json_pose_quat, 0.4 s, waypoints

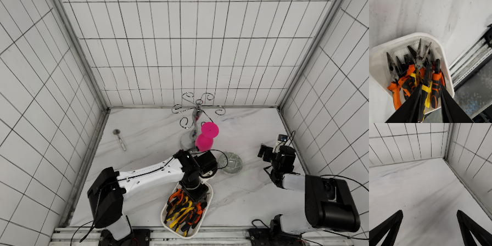R 375 -378 89, 88 -21 -41, -25 -97 -4, 94. L 132 13 120, -11 -19 -98, -74 -65 20, 32. Camera -132 57 884, 65 0 -76, -1 -100 -1
{"right": {"position": [0.375, -0.378, 0.089], "rotation": [0.053, 0.833, -0.116, 0.538], "gripper": 0.094}, "left": {"position": [0.132, 0.013, 0.120], "rotation": [0.107, 0.907, -0.407, -0.011], "gripper": 0.032}}

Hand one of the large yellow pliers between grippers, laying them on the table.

{"left": {"position": [0.133, 0.004, 0.066], "rotation": [0.103, 0.897, -0.428, -0.025], "gripper": 0.031}}
